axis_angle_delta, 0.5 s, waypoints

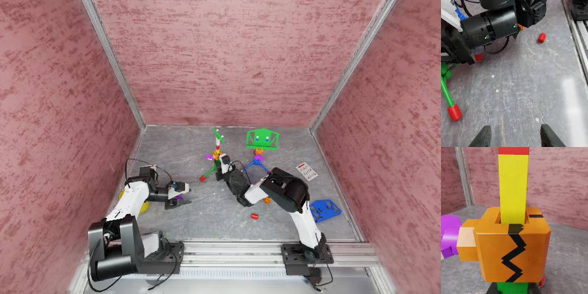R 394 70 120, 87 49 -3, 49 -87 1, 20. L 192 195 143, 16 -86 -49, -99 -12 -12, 46. Camera -120 75 863, 63 -2 -78, 0 -100 3

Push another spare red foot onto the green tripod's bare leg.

right position: 0.0 0.0 -0.2; rotation: 0.78 -0.62 -0.04 1.0; gripper: 0.1
left position: 0.0 0.0 0.0; gripper: 4.7
